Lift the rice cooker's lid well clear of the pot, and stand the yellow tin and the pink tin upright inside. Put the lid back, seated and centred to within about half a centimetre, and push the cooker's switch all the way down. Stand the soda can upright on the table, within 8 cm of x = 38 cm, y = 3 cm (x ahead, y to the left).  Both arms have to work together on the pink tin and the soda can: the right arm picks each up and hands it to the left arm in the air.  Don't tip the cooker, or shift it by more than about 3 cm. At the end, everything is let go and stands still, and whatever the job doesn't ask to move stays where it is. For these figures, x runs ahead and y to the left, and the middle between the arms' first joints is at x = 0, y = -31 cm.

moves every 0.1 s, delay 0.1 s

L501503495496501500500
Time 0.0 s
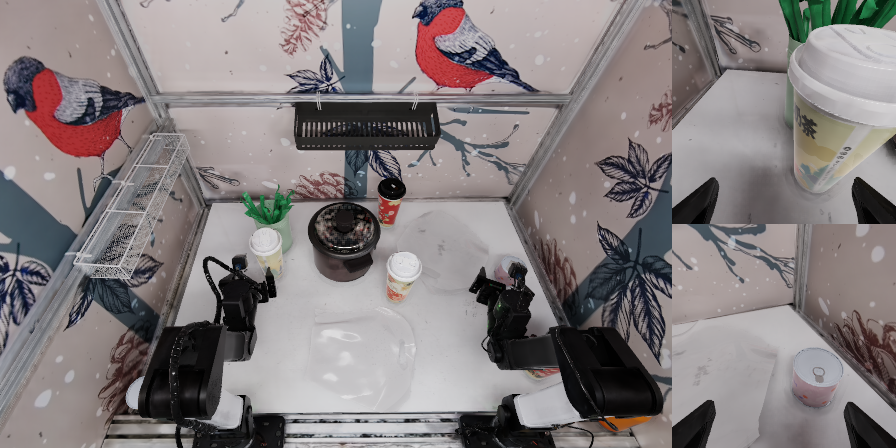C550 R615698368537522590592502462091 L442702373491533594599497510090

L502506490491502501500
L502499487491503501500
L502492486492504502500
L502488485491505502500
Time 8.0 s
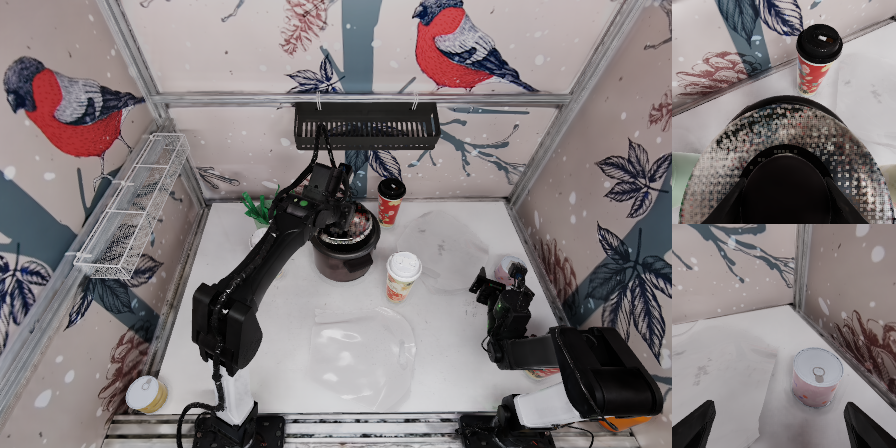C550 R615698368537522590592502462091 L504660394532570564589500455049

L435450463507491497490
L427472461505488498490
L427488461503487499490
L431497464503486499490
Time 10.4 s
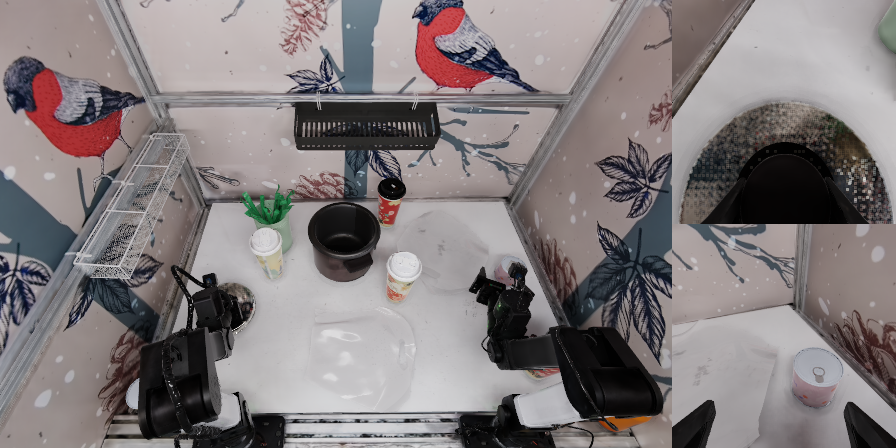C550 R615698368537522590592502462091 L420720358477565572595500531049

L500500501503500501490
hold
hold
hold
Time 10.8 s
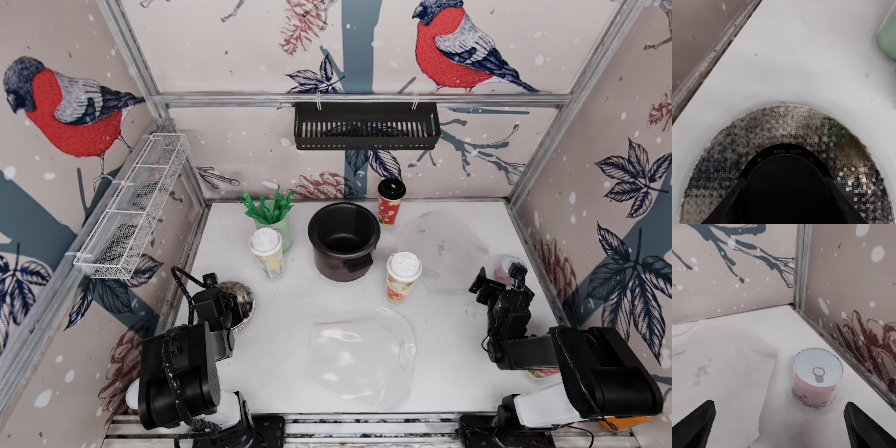C550 R615698368537522590592502462091 L420720359476563574595500530049

hold
hold
hold
hold
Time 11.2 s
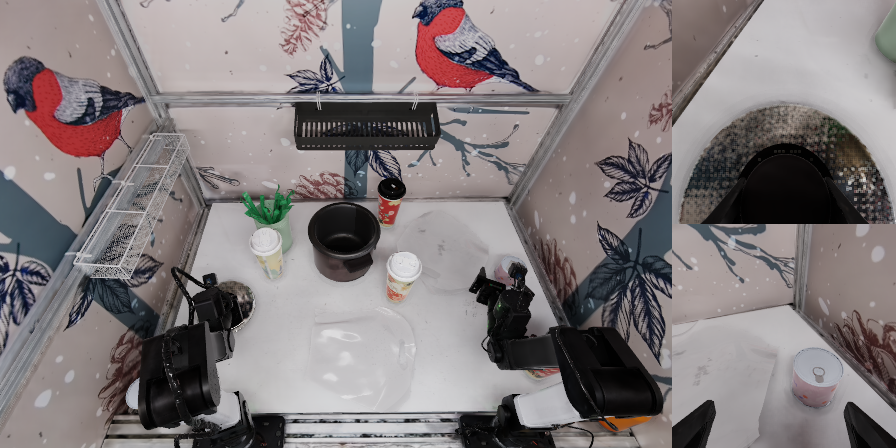C550 R615698368537522590592502462091 L420720359476562575595500530049

hold
hold
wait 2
L501501499499500500540
L501501499499500500540
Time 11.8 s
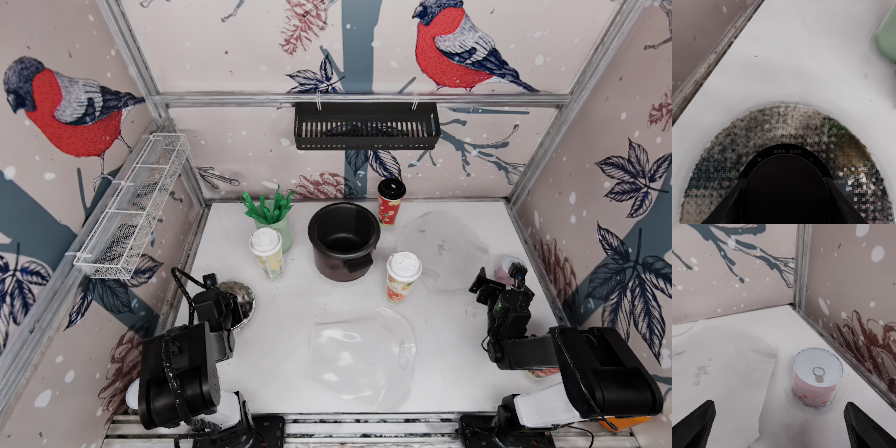C550 R615698368537522590592502462091 L420720359476562575595500530052

L500500499500500500535
L499496502501500500505
L499495503
L499495503
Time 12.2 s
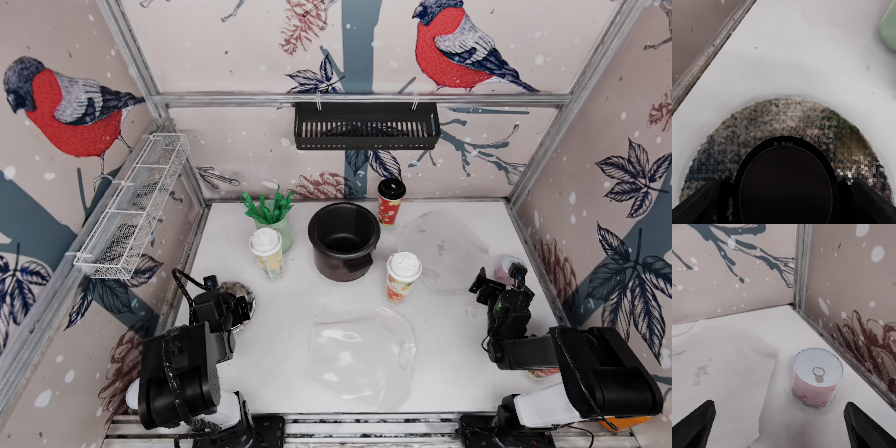C550 R615698368537522590592502462091 L420721358477564573595500530089

L499495503
L499496503
R506504503500501500500 L502497495497500499500
R512509505500502501500 L505497486493500498500
R525524508496506502500 L507487479492502497500
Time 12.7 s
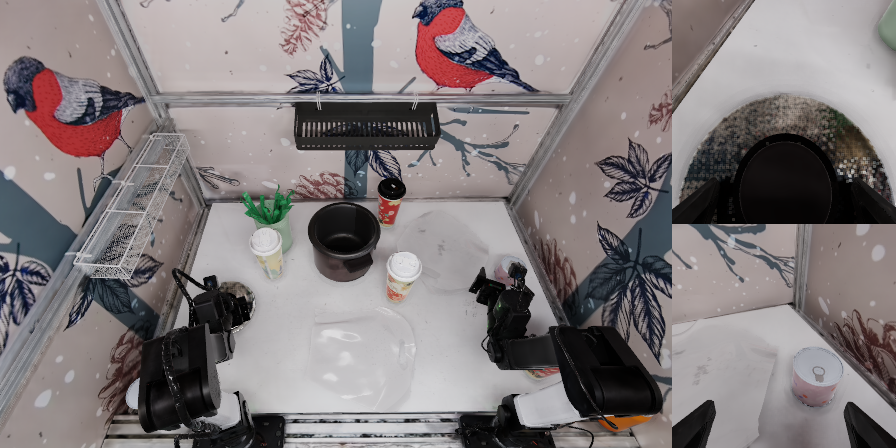C550 R615700368537523590592502461091 L420721357477565572595500530089

R534533511494508502500 L509480475492502497500
R532529512495508502500 L497480461490497496500
R526522510497506501500 L484486447488492495500
R513506508 L472496433485484493500
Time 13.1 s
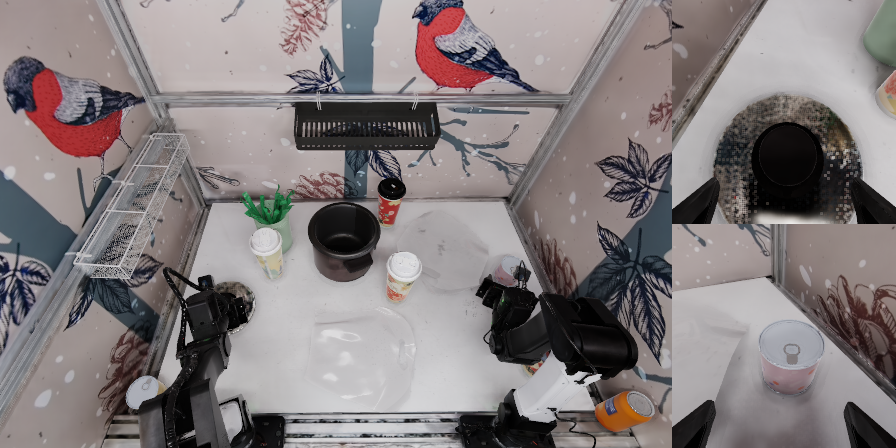C550 R626713369545534583588498453091 L420711350476566571595500533089

R506498506 L472502428483480491500
R502494505503500500500 L476503427484477489500
R501494504 L478502427486474489500
R501495504 L480499427488469489500
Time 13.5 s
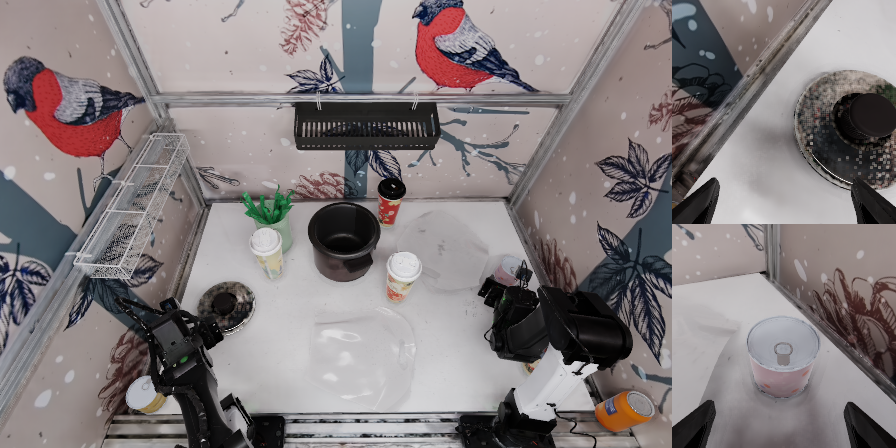C550 R628714370546534582587499451091 L407707328461574555582500557089

R501496503 L482497427490466489500
R501496503 L484494433493465491500
R501497501 L485493437495465493500
R501498501 L490493452497473495500
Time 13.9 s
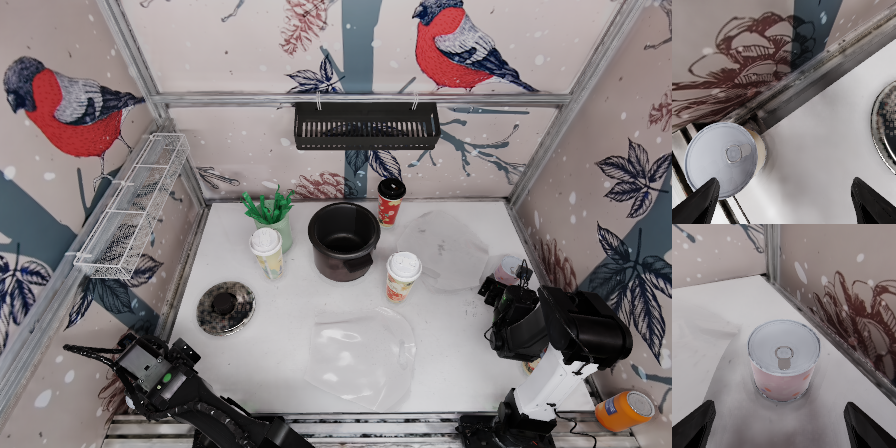C550 R628714370546534582587499451091 L398704306449580533554500584089

L492493465498479496500
L496495481499488498500
L498496491499494499500
L499498496500497499500
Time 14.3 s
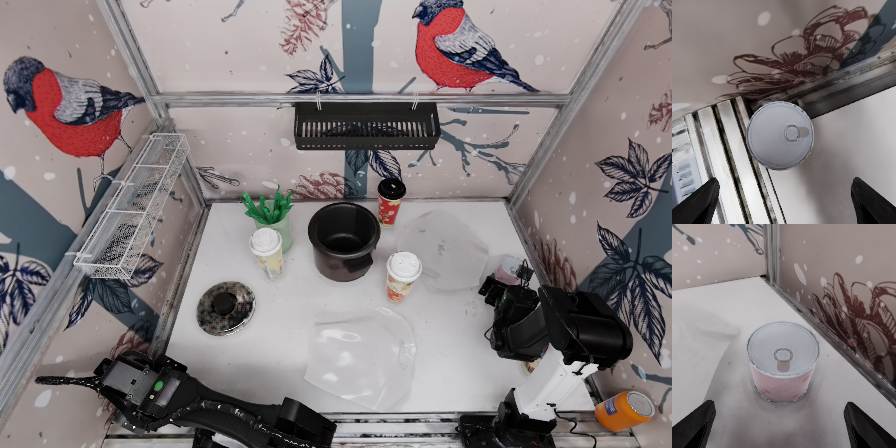C550 R628713370546533582587499451091 L396702295446582521536500593089

L498497497
L498497497
L498497498
L498497499
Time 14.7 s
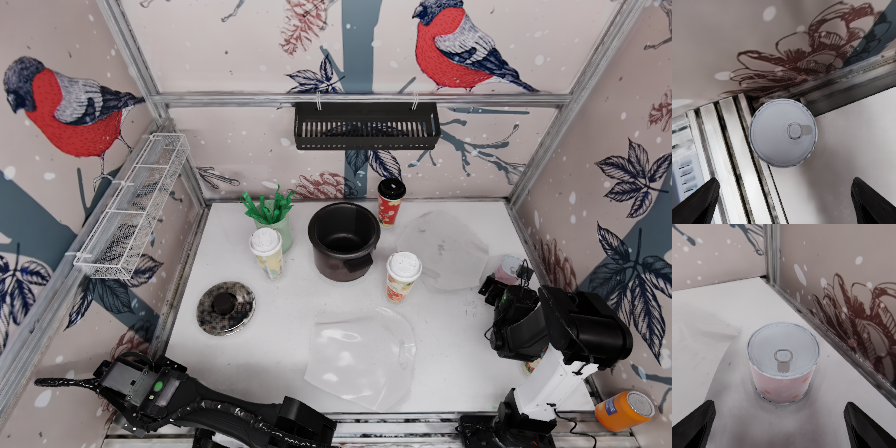C550 R628713371546533582587499451091 L396702295446582520535500594089

L498498500
hold
hold
hold
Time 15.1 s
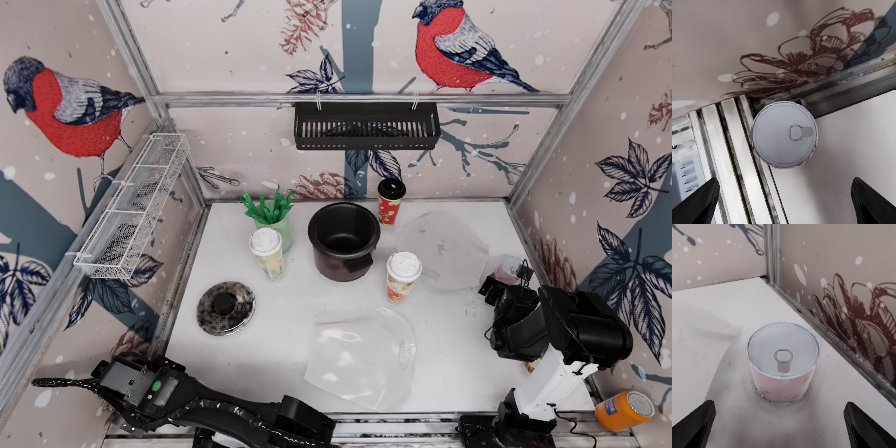C550 R628713371546533582587499451091 L396702295446582520534500594089

hold
R502502506501500500500 L490503503500500503500
R504505512503499499500 L480507506501500506500
R508514518502499500500 L475516508501500506500
R510521519 L477525508501500504500
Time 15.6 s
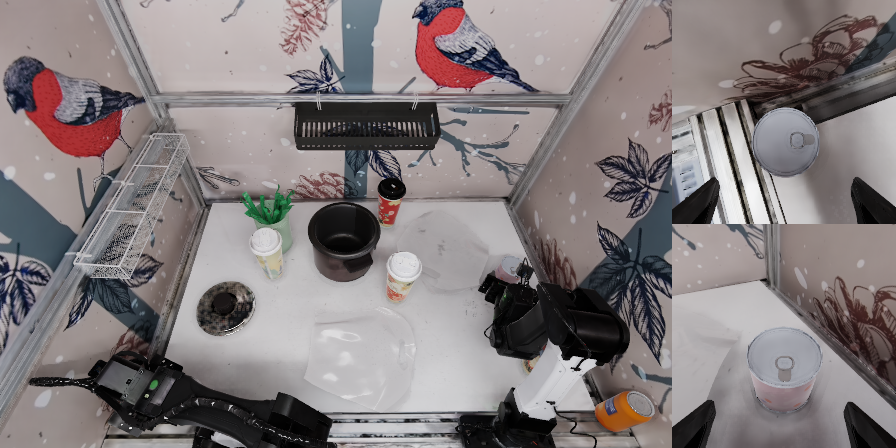C550 R629714373546531583587500451091 L393703295445581520533500594089

R511522519499499500500 L480527508
R511521519499499499500 L480523508501501504500
R509517517 L485520507500501503500
R508515515498499499500 L490521505500501501500
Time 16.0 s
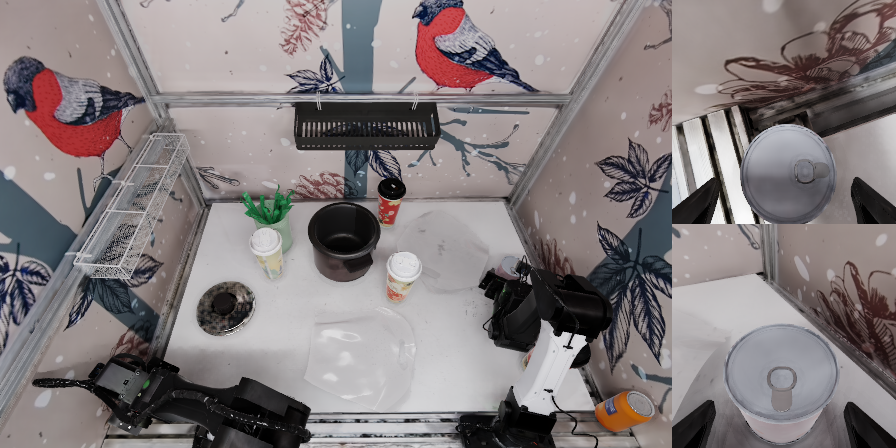C550 R633721380546532583587501451091 L388712296447583519533500595089

R507510513 L494514504
R507508512 L497508502
R504510506497499499500 L499503502
R500514500495499500500 L501503502
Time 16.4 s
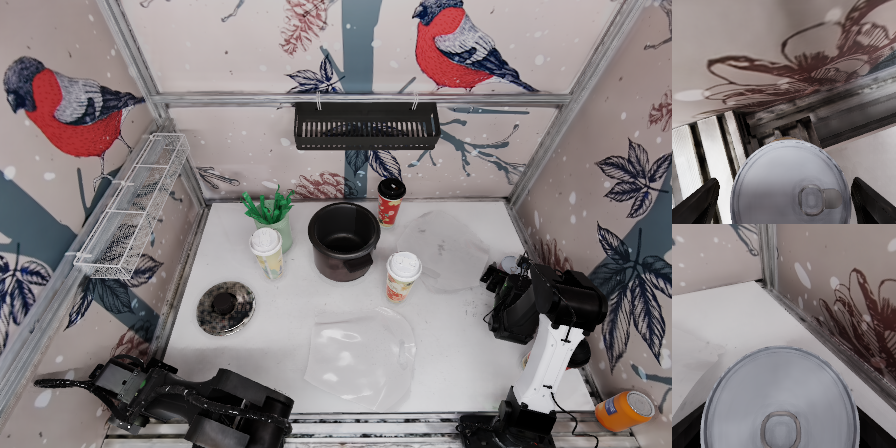C550 R637721385547529584587502451091 L386716297448583518533500595089

R498515496494499500500 L502504502
R497513496494499500500 L503505502
R498513496495499500500 L503504501
R498512496495499500500 L501502501
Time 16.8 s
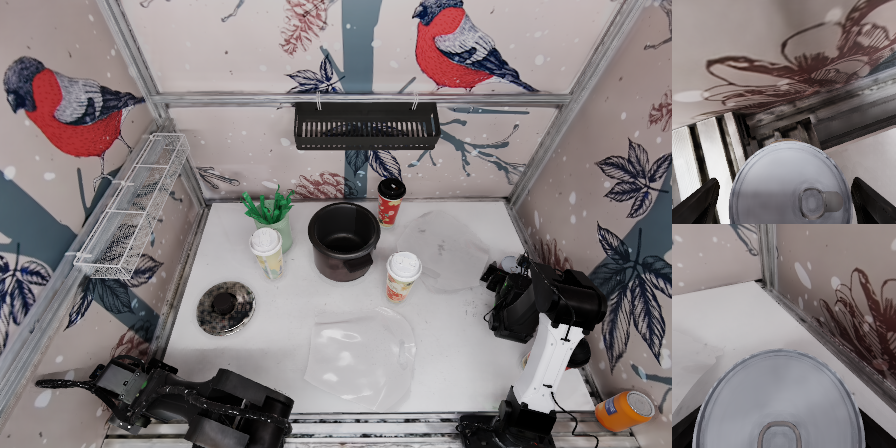C550 R637722386547529583587502451091 L386717297447583518533500595089

R498511496495499499500
R498508497496500499500
R499505498
R500504498
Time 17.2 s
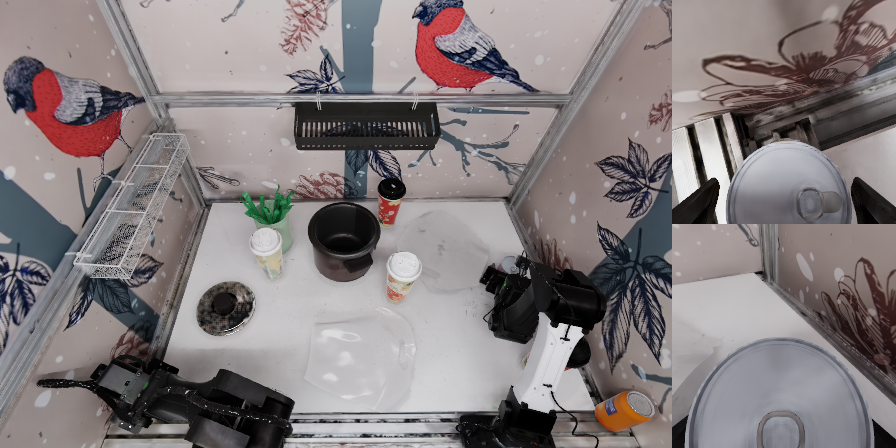C550 R637724385546532583587500451091 L386717297447582519533500594089

R500502498
hold
hold
hold
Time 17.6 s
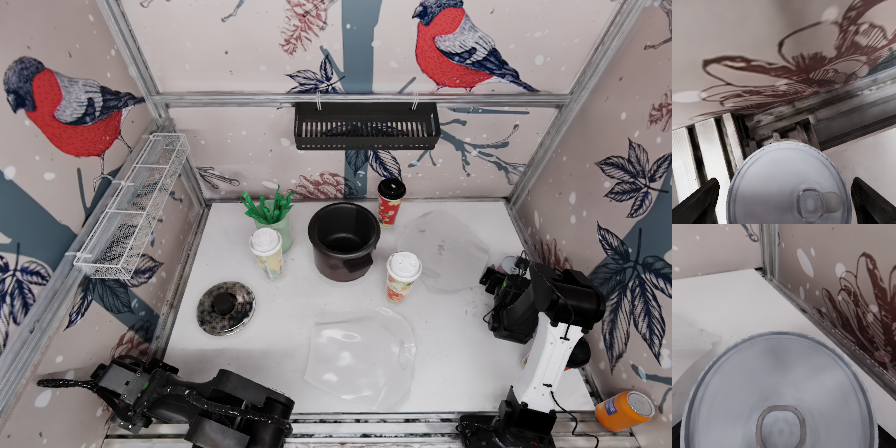C550 R636725385546533582587499451091 L386717297447582519533500594089

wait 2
R501499500501500500460 L501500499500500500460
R501498500501500500460 L501500499500500500460
R501498500501500500460 L501500500500500500460
R500498501501500500460 L501500500500500500460
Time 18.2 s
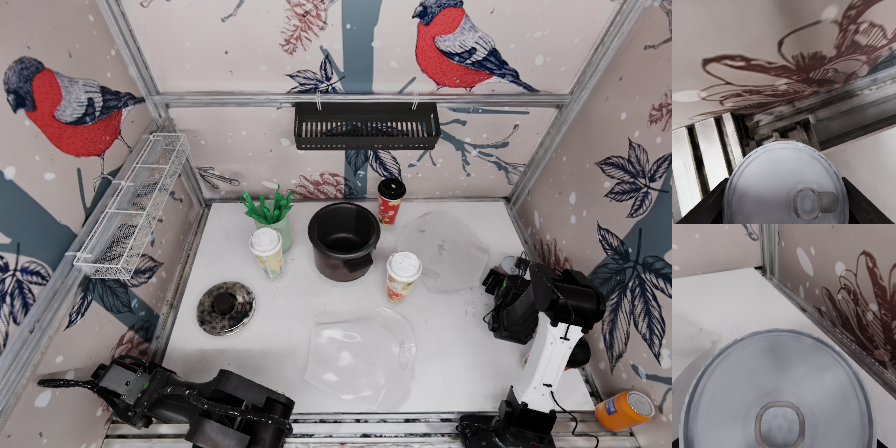C550 R636725385546533582587499451074 L386717297447582519533500594071

R500498501501500500460 L501500500500500499460
L501500500500500499460
R499497498497501501490 L509497497498500495490
R496494495494501502490 L518493494497500491490
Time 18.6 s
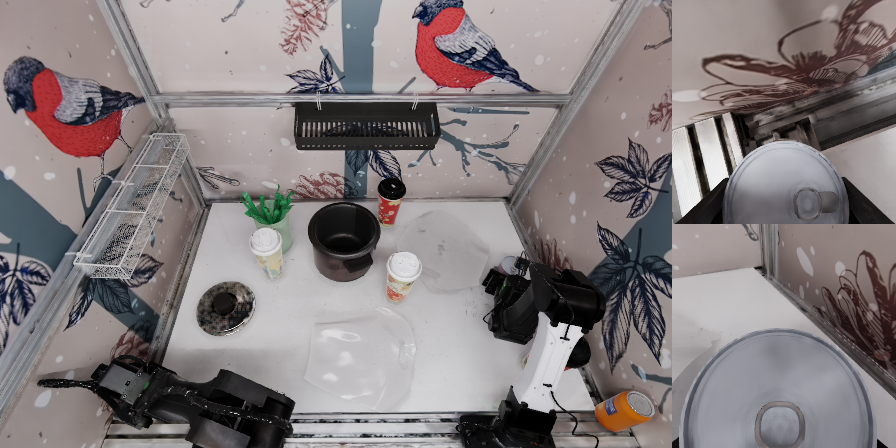C550 R636725385546533582587499451074 L386717297447582519533500594071

R493479494492502502490 L524476498497503491490
R490463493492504502490 L526459503498506493490
R472445500496498501490 L532450520500518498490
R456432507501493501490 L540451534501528500490
